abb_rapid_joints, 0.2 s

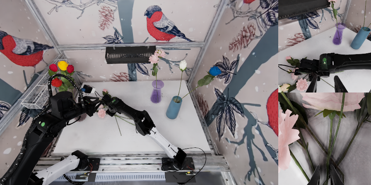R joints 52 157 148 -57 4 -7, 384 173 17, 29 29 -91, 84 -54 9, 19. L joints -25 53 74 -46 11 6, 248 154 369, 73 -54 -43, -60 -80 -1, 30. Camera -120 -74 871, 64 1 -77, -1 -100 -2
T_ROB_R: MoveAbsJ [52.2,157.0,148.0,-56.5,3.7,-7.5], vmax, fine, tool0;
T_ROB_R: g_MoveTo 19.4;
T_ROB_L: MoveAbsJ [-24.5,53.4,74.0,-45.7,11.0,5.7], vmax, fine, tool0;
T_ROB_L: g_MoveTo 29.8;

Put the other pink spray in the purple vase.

T_ROB_R: MoveAbsJ [52.0,157.9,149.9,-57.6,3.5,-7.6], vmax, fine, tool0;
T_ROB_R: g_MoveTo 19.2;
T_ROB_L: g_MoveTo 30.0;
